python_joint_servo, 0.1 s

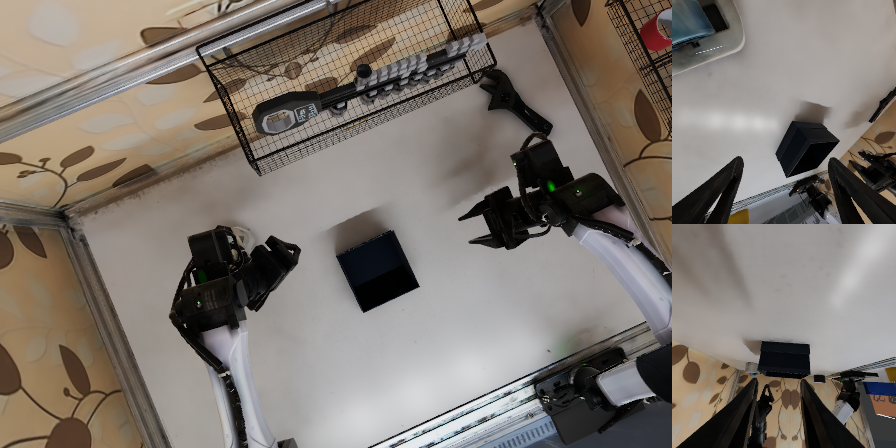R joints 1 115 90 -61 -36 93, 385 -192 113, 4 60 -80, -100 1 -4, 41. L joints -8 136 130 -79 28 -32, 464 164 128, 2 -46 -89, 39 -81 43, 83. Camera 451 61 976, 5 -3 -100, -40 -91 0
right.servo_j([0.021, 2.005, 1.564, -1.058, -0.636, 1.618])
right.gripper.move(0.041)
left.servo_j([-0.148, 2.374, 2.274, -1.373, 0.482, -0.566])
left.gripper.move(0.083)

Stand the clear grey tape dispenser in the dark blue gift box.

right.gripper.move(0.040)
left.servo_j([-0.114, 2.429, 2.340, -1.456, 0.334, -0.281])
left.gripper.move(0.084)
